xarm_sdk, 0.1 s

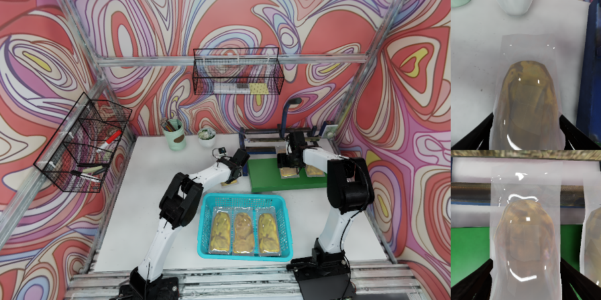R 440 -317 67, 49 -5 -87, -11 -99 0, 77. L 447 -16 37, 60 10 -80, 18 -98 1, 73. Camera -142 52 880, 65 -8 -75, -13 -99 -1
right.set_servo_cartesian([440.1, -317.2, 66.6, -179.9, -29.7, -6.2])
right.set_gripper_position(707)
left.set_servo_cartesian([446.5, -15.8, 36.8, 179.3, -37.2, 10.9])
left.set_gripper_position(669)

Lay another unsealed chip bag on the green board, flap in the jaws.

right.set_servo_cartesian([439.2, -317.1, 67.1, -179.9, -29.6, -6.2])
right.set_gripper_position(334)
left.set_servo_cartesian([455.8, -12.3, 30.4, 180.6, -39.3, 12.0])
left.set_gripper_position(289)
